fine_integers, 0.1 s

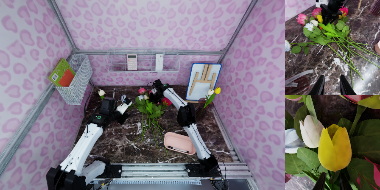R 503 3 49, 12 48 -87, -4 -87 -48, 21. L 286 165 225, 52 -52 -68, -71 -71 0, 27. Camera -103 68 885, 63 0 -77, -1 -100 -1
50296,251,4910,-26336,931,-1396,2149,28627,16499,22481,24324,-10008,10525,2684

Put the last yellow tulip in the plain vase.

50321,228,4899,-26352,938,-1416,2104,28598,16505,22457,24331,-10006,10501,2726
